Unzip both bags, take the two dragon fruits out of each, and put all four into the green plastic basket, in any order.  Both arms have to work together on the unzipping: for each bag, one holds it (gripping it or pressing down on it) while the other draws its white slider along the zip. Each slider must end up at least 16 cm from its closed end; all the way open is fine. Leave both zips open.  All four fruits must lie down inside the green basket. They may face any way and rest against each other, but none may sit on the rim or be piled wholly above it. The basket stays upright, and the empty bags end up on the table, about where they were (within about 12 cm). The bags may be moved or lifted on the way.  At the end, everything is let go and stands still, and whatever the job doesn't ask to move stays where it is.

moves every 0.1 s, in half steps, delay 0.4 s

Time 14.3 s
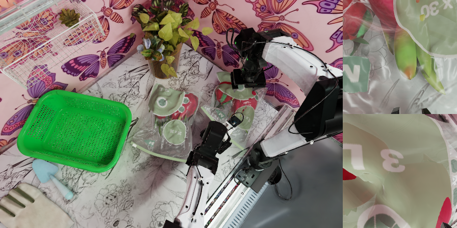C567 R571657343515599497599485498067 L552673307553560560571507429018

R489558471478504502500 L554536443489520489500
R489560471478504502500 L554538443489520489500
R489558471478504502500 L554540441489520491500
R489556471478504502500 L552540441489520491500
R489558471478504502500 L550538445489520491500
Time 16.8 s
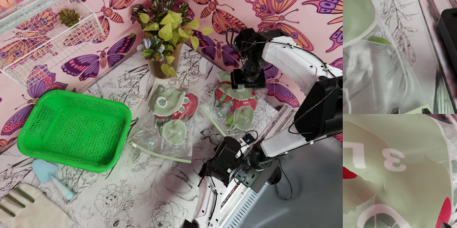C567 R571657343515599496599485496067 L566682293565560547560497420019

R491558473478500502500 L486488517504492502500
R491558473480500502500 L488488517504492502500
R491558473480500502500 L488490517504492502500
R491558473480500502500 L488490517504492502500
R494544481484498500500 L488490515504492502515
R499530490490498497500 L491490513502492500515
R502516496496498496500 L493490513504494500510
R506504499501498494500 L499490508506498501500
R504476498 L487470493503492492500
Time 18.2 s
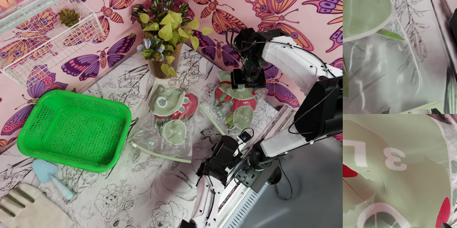C567 R571656343515599497599485496067 L563682293562562548565494424033

R479406468526486503494 L509450513495470449500
R475402471534484505494 L507454513493470449500
R472404475537484508494 L505450513495470449500
R470408481539484508494 L502444516495468447500
R469410485541486508494 L500442516497468447500
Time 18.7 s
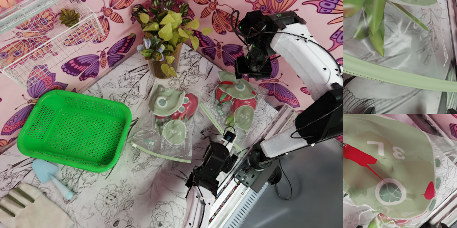C567 R568641345513599506599487498061 L554677290561556556577474442059

R467410489543486508494 L500442516497468447500
R467408491545488511494 L500444516497468449500
R466404495547488511494 L498444516497468449500
R466402499549488513494 L499444514497468449500
R466400501551490513494 L497446512495468449500
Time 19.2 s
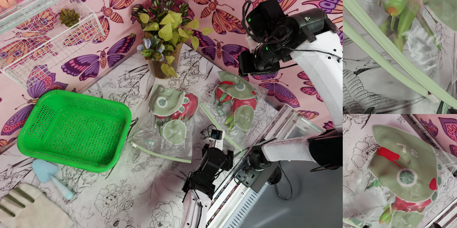C567 R561624341504595530599493508050 L552675292559548565579449465059

R466398501551490515494 L497446512495468449500
R466396501551490515495 L499446510495468451500
R470400503549492517500 L506452505502480464500
R473408505545494517500 L510458499507490475500
R479418506541496514500 L515464495510498485500
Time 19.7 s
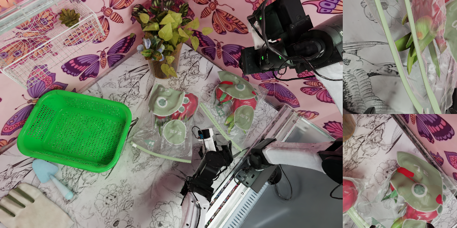C567 R554608339493584554598497518039 L549672295553541574569428491059

R485436507531498511500 L519468494511504489500
R487442507527498511500 L521468492511506491500
R489446505525500511500 L521468492513506493500
R488446503525498511500 L517472494511506495500
R490446501525498511500 L517478496508506497500
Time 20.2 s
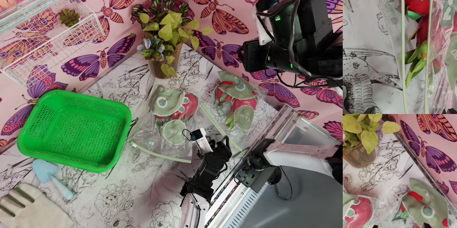C567 R548595338482570570597498526036 L546669298547538580558419504059

R492448501523498510500 L512486497506504499500
R494448501523498508500 L506496497
R492450501523498508500
R492450501523498508500 L500504498
R496456500519498508500
